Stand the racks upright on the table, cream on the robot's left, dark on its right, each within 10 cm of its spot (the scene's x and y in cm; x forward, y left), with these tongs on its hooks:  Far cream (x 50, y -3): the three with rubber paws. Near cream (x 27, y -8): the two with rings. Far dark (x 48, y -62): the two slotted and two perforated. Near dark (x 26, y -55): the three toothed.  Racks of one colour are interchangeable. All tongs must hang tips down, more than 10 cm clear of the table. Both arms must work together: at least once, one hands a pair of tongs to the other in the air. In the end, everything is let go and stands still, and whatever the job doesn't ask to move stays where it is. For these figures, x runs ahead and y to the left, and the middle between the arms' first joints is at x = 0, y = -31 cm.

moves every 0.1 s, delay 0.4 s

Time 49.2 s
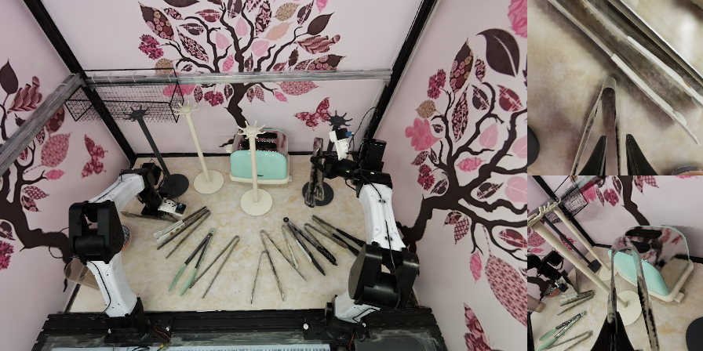C551 R540641387425526561565546560003 L398710372500600499484499401019

R531463503528497490498
R530465504527498490498
R531468505526499489498
R527468504524499489498
R524469504523499489498
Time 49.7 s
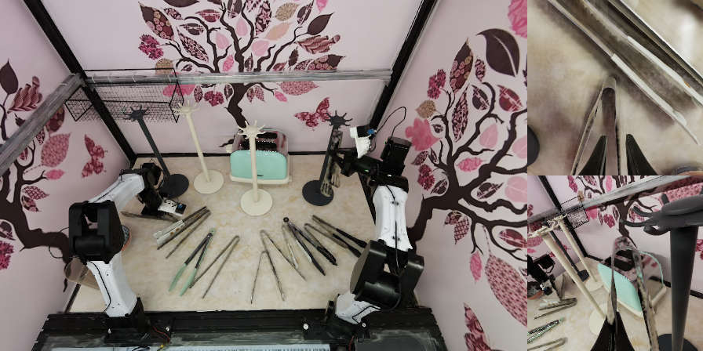C551 R554634389427515567568527568003 L398710372500600499484499401019

R519471502521498489498
R513472500518498490498
R506473502516498491498
R501474504515498492498
R498476505513498492498
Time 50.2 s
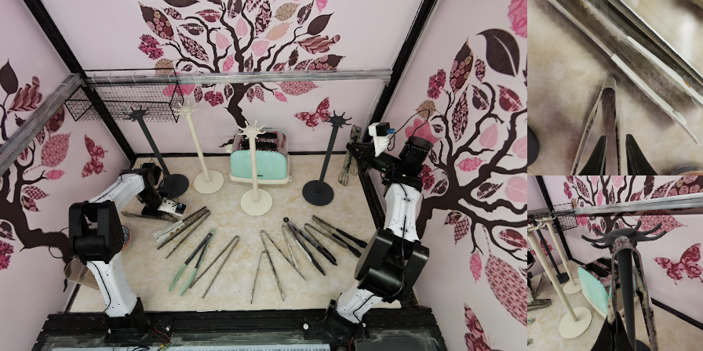C551 R568632393431508572573510568003 L398710372500600499484499401019

R498477505512498493498
R498477505512499493498
R498477505512499493498
R498477506511500494498
R497477504510499494498
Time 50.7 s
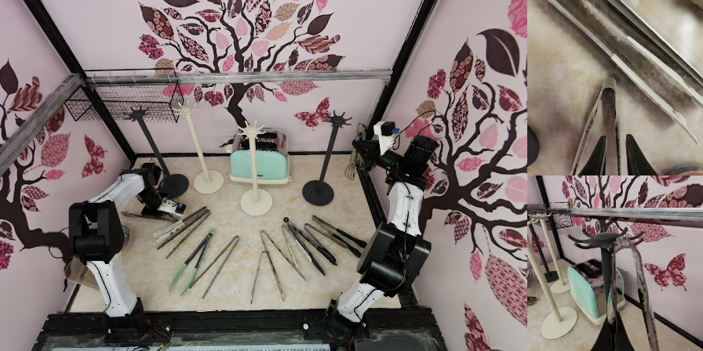C551 R572632396432506573574500568003 L398710372500600499484499401019

R495477501509499495498
R494476499509499495498
R493477498509499495498
R493477498508499496498
R493478498508498496498
